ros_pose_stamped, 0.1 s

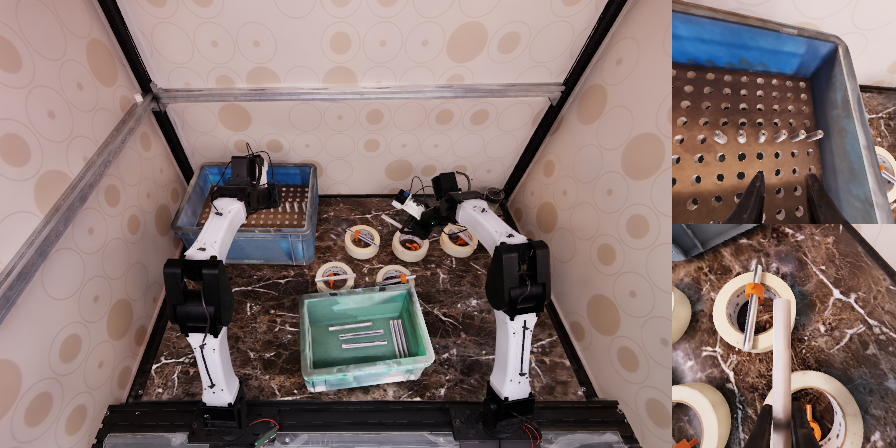R 499 -148 117, 29 55 -78, 85 -52 -4, 11. L 549 246 206, 69 -24 -68, -8 -96 26, 31. Camera -126 66 886, 64 0 -77, -1 -100 0
right_pose: {position: {x: 0.4986, y: -0.1478, z: 0.1165}, orientation: {x: -0.826, y: -0.457, z: -0.277, w: 0.180}}
right_gripper: {position: 0.0108}
left_pose: {position: {x: 0.5486, y: 0.2463, z: 0.2061}, orientation: {x: 0.917, y: 0.013, z: 0.375, w: 0.138}}
left_gripper: {position: 0.0311}

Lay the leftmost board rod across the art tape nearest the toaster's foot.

right_pose: {position: {x: 0.4948, y: -0.1773, z: 0.1023}, orientation: {x: -0.845, y: -0.453, z: -0.244, w: 0.146}}
right_gripper: {position: 0.0000}
left_pose: {position: {x: 0.5627, y: 0.2771, z: 0.1883}, orientation: {x: 0.922, y: 0.003, z: 0.382, w: 0.065}}
left_gripper: {position: 0.0309}
